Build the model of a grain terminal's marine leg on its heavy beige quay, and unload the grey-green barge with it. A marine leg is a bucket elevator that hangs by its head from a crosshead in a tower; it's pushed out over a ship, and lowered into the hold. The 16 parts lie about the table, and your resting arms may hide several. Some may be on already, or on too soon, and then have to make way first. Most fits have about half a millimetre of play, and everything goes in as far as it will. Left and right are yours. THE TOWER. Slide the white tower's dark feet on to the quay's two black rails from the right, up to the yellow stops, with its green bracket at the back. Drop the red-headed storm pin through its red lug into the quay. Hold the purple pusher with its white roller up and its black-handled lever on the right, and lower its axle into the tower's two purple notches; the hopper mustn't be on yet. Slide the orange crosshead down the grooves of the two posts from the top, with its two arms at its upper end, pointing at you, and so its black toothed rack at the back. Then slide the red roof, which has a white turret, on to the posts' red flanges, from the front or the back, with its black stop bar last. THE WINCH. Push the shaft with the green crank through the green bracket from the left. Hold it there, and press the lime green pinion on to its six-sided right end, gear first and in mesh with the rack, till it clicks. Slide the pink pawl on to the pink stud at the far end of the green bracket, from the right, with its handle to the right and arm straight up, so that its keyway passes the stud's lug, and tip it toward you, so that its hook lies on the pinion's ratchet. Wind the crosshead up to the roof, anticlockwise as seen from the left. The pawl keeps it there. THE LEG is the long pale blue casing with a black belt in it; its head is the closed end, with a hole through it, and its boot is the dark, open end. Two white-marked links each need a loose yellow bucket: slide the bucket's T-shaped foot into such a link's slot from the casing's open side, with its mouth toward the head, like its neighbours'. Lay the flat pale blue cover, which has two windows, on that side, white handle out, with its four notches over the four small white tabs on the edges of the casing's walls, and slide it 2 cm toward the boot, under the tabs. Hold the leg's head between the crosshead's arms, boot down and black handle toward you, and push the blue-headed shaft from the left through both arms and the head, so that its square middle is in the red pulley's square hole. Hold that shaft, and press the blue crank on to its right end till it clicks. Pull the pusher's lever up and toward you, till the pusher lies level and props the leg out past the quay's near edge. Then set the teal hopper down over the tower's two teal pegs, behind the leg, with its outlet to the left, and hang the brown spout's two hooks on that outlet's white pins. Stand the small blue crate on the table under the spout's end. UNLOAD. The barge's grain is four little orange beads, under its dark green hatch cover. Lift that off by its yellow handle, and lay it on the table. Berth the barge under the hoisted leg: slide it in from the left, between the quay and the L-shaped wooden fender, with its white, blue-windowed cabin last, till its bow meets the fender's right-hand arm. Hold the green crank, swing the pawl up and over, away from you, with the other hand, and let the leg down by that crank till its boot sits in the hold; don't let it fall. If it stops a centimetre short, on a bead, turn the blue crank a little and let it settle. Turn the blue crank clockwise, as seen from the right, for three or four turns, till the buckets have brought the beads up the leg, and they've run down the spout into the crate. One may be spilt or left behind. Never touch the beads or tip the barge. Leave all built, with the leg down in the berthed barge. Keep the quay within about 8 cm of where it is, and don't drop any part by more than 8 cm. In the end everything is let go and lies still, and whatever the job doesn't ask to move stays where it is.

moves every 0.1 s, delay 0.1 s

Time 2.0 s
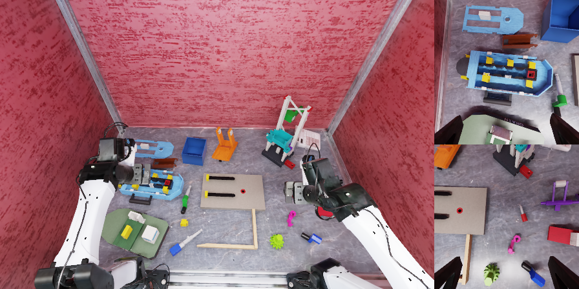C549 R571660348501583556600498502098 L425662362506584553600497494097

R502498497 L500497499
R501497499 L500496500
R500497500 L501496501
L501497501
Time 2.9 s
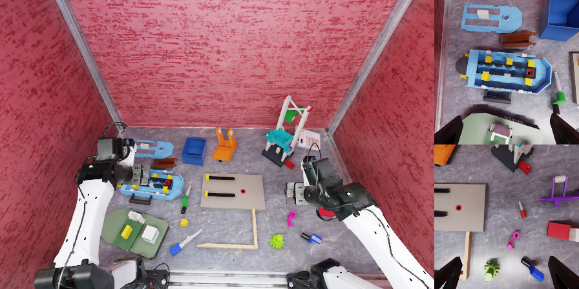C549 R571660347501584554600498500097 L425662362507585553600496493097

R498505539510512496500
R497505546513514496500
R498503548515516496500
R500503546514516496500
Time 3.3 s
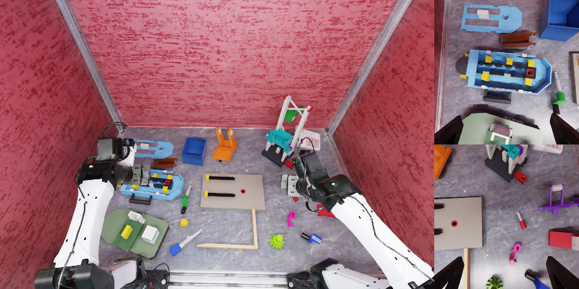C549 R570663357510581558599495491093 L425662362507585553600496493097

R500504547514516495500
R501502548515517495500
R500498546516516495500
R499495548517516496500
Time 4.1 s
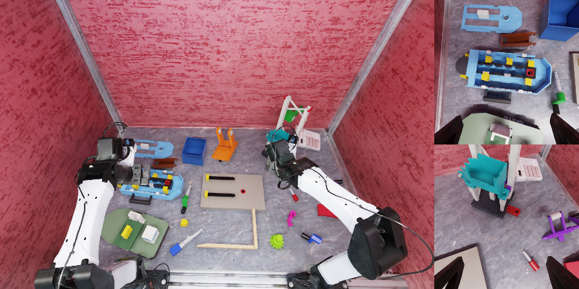C549 R568669384535567566592490462093 L425662362507585553600496493097

R500496543516516495500
R500497543516516495500
R501497540515517494500
R501497539514516494500
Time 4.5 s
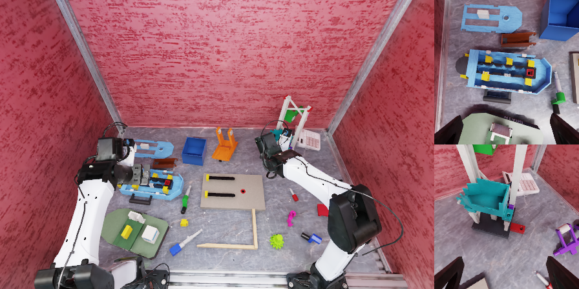C549 R567671398547557567585491448093 L425662362507585553600496493097

R502497526511512495500
R504498519509511495500
R504497516508510496500
R502498518508509496500
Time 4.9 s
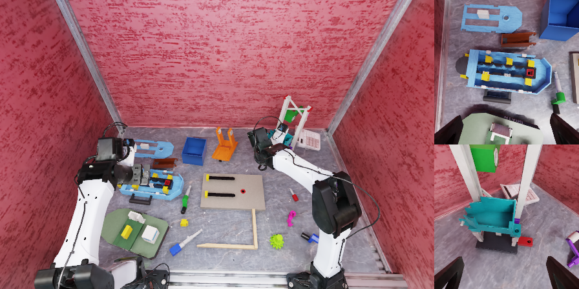C549 R566671407555550567579494439093 L425662362507585553600496493097

R503502514506508495500
R504503511504508495500
R504501510504507495500
R504501508504506496500
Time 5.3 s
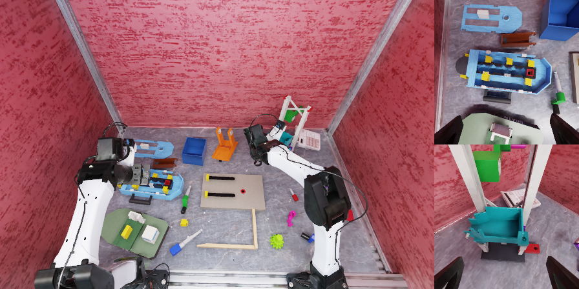C549 R566671412560545566575497434093 L425662362507585553600496493097

R505502506503506495500
R504503506502506495500
R504503506502505496500
R505504502501504496500
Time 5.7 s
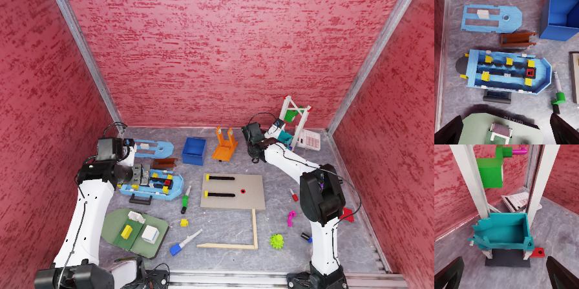C549 R565671415562543566573499432093 L425662362507585553600496493097

R505504498500504496500
R505504498500503496500
R504504498499503496500
R504504498499503496500
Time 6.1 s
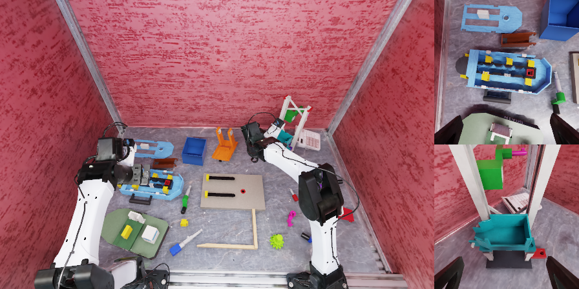C549 R565671416563542565572499431093 L425662362507585553600496493097

R503504498499502496500
R503503499499501497500
R502500499
hold
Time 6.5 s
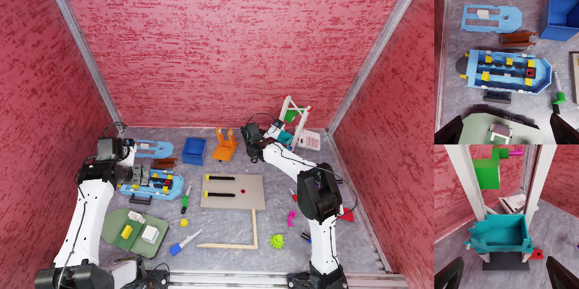C549 R566672416566540564571497429093 L425662362507585553600496493097

hold
hold
hold
R505505506
R509508510
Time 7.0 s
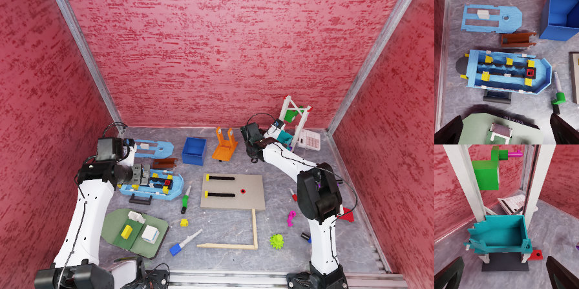C549 R566671416566540564570497429093 L425662362507585553600496493097

R511510513
R512511514
R509510513500499502500
R505509511500498502500
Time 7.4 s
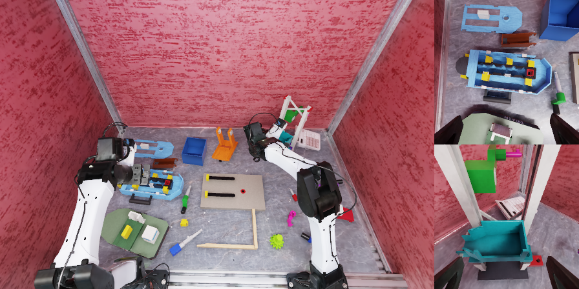C549 R570673418568539562569495428093 L425662362507585553600496493097

R503508510500497503500
R502508510500497503500
R502509508500497503500
R502510508499498502500
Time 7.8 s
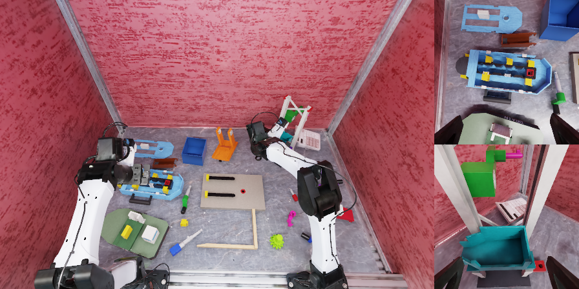C549 R572673420568538563569497428093 L425662362507585553600496493097

R502511507499498502500
R500510506498498502500
R500507505499497502500
R499504505499497502500
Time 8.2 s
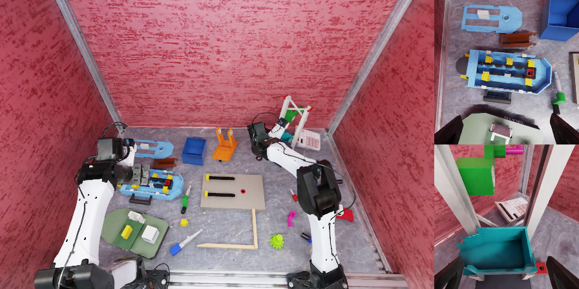C549 R573675421568539563569496428093 L425662362507585553600496493097

R498503504500498503500
R499504503500498503500
R499504503500498503500
R499503503
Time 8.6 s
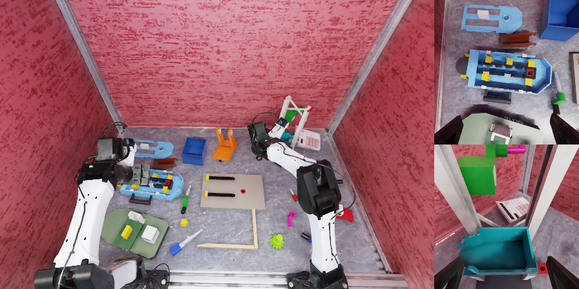C549 R573675422567539563570496429093 L425662362507585553600496493097

R499503502
R499502500
R499502500
hold
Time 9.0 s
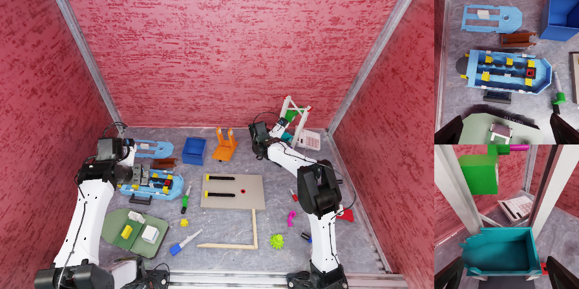C549 R573676423565540564571498429093 L425662362507585553600496493097

hold
hold
R500500499500500499460
R500500499500500499460
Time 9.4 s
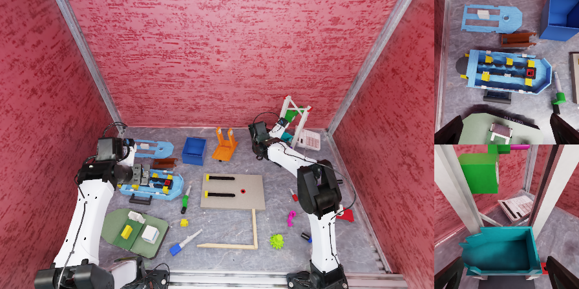C549 R573676423565540564571498429084 L425662362507585553600496493097

R500500499500500499460
R500500499500500500460
R500500499500500500460
R500500499500500500460
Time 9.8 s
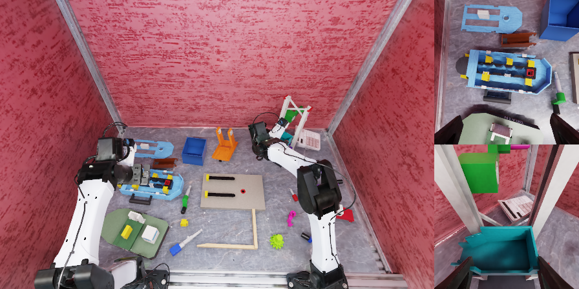C549 R573676423565540564571498430070 L425662362507585553600496493097

hold
hold
hold
hold
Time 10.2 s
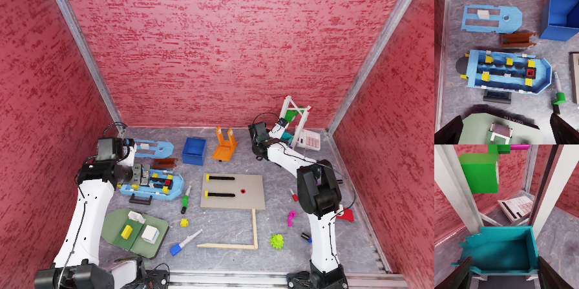C549 R573676423565540564571497429070 L425662362507585553600496493097

R500497499
R500494499
R500492499
R500489499
R500486499
R500485499
R500485499
R500485500
R501486500
R501486500
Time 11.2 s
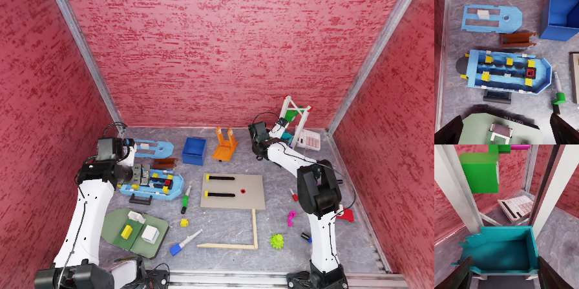C549 R573676422565540564571497430070 L425662362507585553600496493097

R501486500
R501486500
R501486500
R501487500
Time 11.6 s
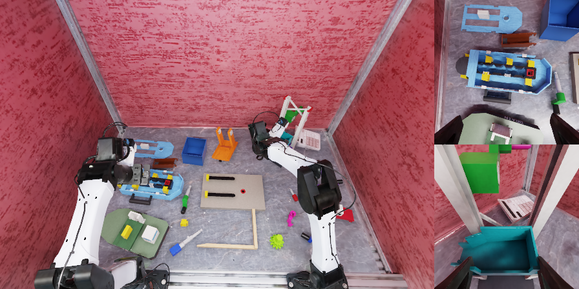C549 R573676422565541564571496430070 L425662362507585553600496493097

R501487500
R501488501503501500490
R501488501503501500490
R501489501503501500490
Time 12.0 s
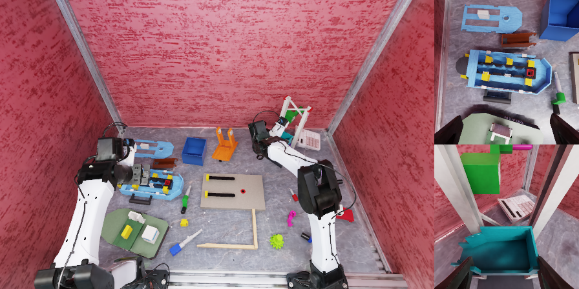C549 R573675422565542563571495430070 L425662362507585553600496493097

R501491501503501500490
R501495502
R500498502
hold
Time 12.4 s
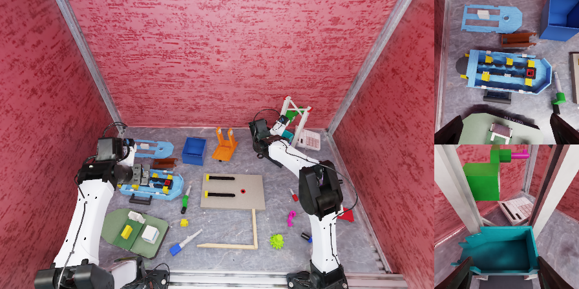C549 R573673422565541564571496430070 L425662362507585553600496493097

hold
R500501501
R500502501
R499502501
R500502501
R500502501
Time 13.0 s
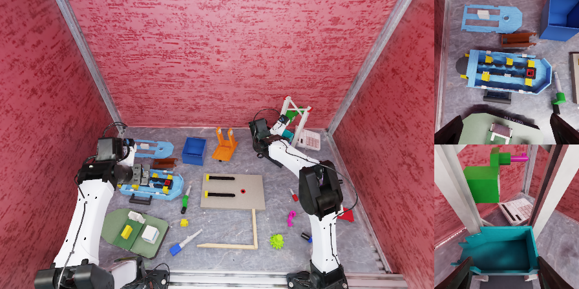C549 R573672422565541564571497430070 L425662362507585553600496493097

R500502501
R500503500
R500503500
R500503500
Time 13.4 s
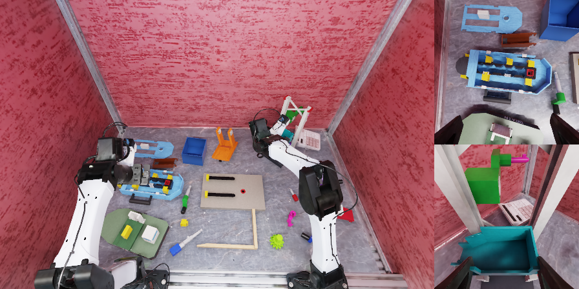C549 R573672423565540564571497430070 L425662362507585553600496493097

R495500493
R490496487500500500490
R481494477
R474492467
R469496459499497501490
R471499455499494502490
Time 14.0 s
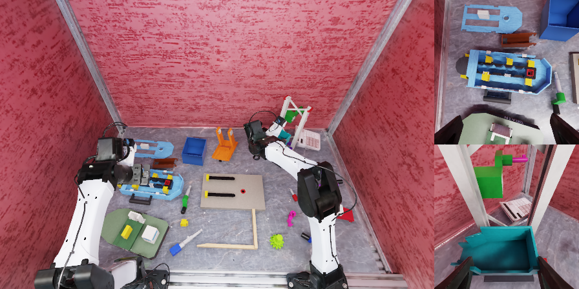C549 R567670418565539565571498430070 L425662362507585553600496493097

R476504456499494502490
R478506459500493502490
R476506462501493503490
R474507461501492503490
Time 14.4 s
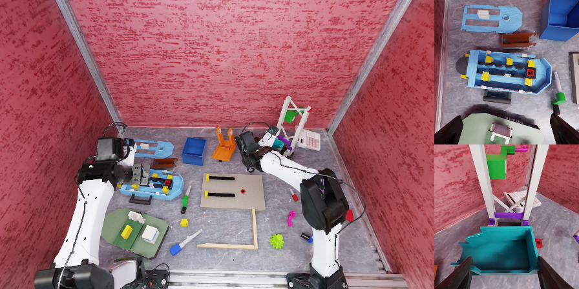C549 R558671405560540570577498436070 L425662362507585553600496493097

R480504472502494503490
R481504472502494504490
R480505469502494504490
R478507463501493503490
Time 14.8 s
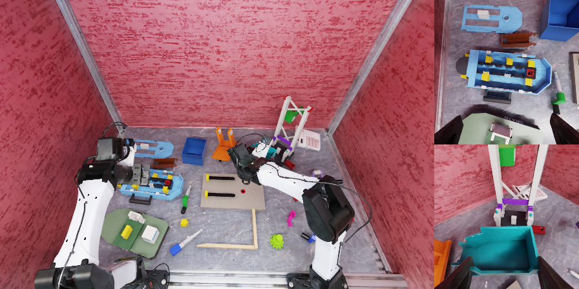C549 R550673396553539575582501442070 L425662362507585553600496493097

R482505470500494503490
R481505470501494503490
R482507468501494503490
R480509462500492502490
